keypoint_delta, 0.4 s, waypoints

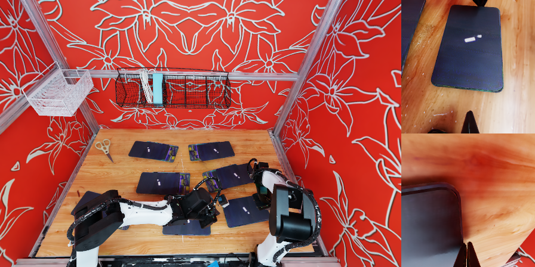R 333 839 360, 36 93 -12, 93 -33 17, 0. L 92 805 316, 70 67 22, 30 0 -95, 0. Camera 860, 2 71 70, 100 -3 0

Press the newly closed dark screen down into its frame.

R506467503492503517492504517
